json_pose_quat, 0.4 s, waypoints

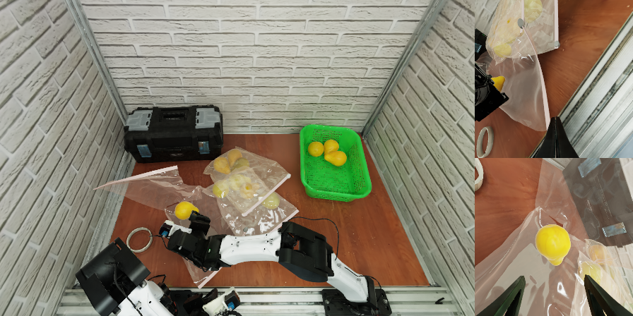R 239 225 73, 80 34 -50, 60 -37 70, 72. L 17 134 72, 74 -27 -62, -64 -55 -53, 0. Camera -127 67 883, 63 -1 -78, -1 -100 0
{"right": {"position": [0.239, 0.225, 0.073], "rotation": [0.136, 0.676, 0.543, 0.480], "gripper": 0.072}, "left": {"position": [0.017, 0.134, 0.072], "rotation": [0.085, -0.771, 0.465, -0.427], "gripper": 0.000}}

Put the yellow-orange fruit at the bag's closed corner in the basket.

{"right": {"position": [0.297, 0.260, 0.045], "rotation": [0.147, 0.669, 0.535, 0.494]}, "left": {"rotation": [0.085, -0.770, 0.466, -0.427]}}
